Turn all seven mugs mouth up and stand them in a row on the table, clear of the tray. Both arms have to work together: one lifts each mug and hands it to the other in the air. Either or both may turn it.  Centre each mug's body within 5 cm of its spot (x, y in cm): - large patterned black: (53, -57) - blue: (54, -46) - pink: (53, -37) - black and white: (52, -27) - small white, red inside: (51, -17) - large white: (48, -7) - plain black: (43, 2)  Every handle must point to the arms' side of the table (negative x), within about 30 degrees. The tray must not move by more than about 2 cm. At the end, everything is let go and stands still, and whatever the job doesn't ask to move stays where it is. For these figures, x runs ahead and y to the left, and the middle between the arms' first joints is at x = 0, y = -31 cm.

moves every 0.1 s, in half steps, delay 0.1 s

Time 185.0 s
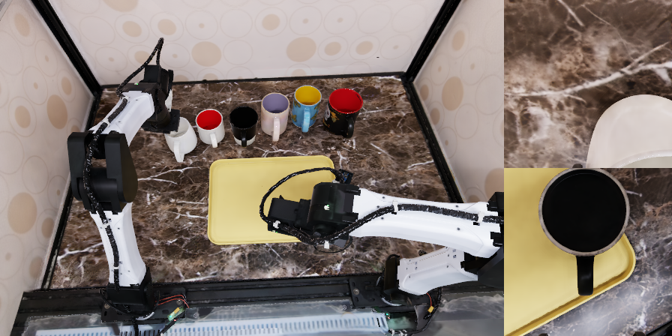C560 R543669318522588542590498457048 L435689401489594533599514495007

L496502490
L498502491
L498502491
L498502491
L498502491
L499502493
L500502494
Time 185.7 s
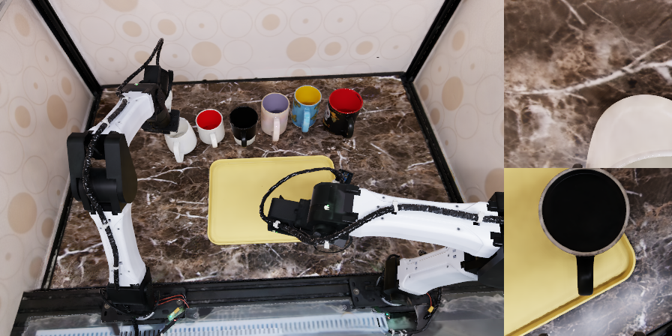C560 R543669318522588542590498457048 L435689400488594533599514495007

L502502496
hold
hold
hold
hold
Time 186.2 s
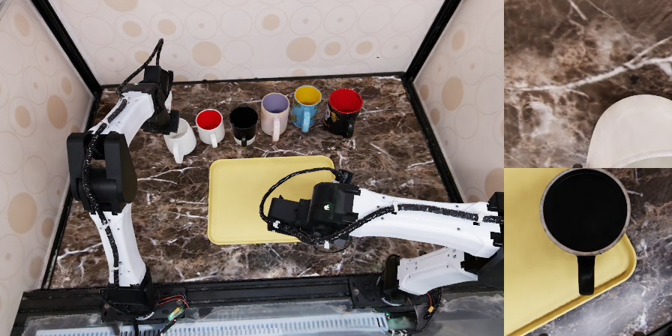C560 R543669318522588542590498457048 L434689400488594532599515495007

hold
R485514508500498506500
R474526516502494511500
R483558526504496510500
R498584531
R513594532500498500500
R511588530501498501500
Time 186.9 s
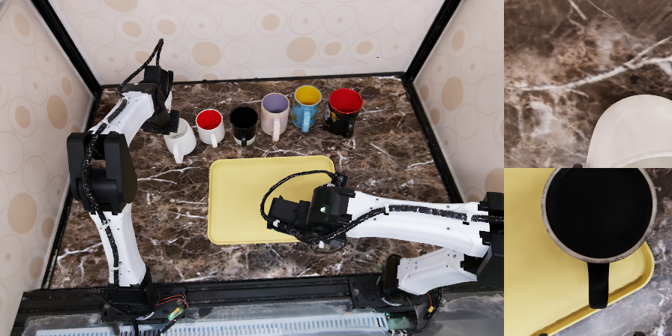C560 R543678321519588543591501458048 L434689400488594532599515495007

R509576525501498501500
R509568519501498499500
R506550513500498497500
R508540509
R507524507
